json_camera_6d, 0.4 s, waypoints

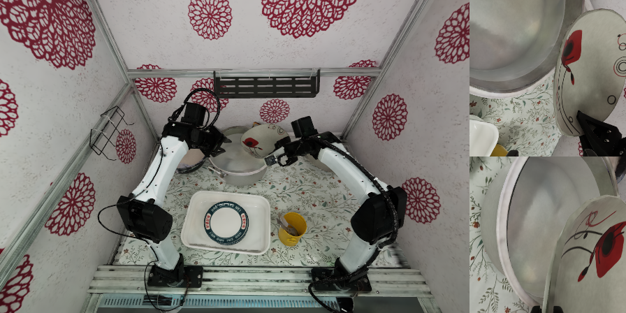R 157 -7 810, -56 18 81, -38 -92 -6, 5. L -36 -43 757, 62 13 78, 53 -79 -29, 40. Camera 857, -2 -64 -76
{"right": {"position": [0.157, -0.007, 0.810], "rotation": [-0.732, 0.345, -0.588, -0.384, -0.921, -0.062], "gripper": 0.005}, "left": {"position": [-0.036, -0.043, 0.757], "rotation": [-0.578, -0.593, 0.561, 0.535, -0.794, -0.289], "gripper": 0.040}}

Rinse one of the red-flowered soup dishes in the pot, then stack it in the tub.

{"right": {"position": [0.129, -0.018, 0.789], "rotation": [-0.598, 0.356, -0.718, -0.355, -0.921, -0.161], "gripper": 0.000}, "left": {"position": [-0.036, -0.047, 0.758], "rotation": [-0.582, -0.601, 0.548, 0.534, -0.791, -0.299], "gripper": 0.040}}
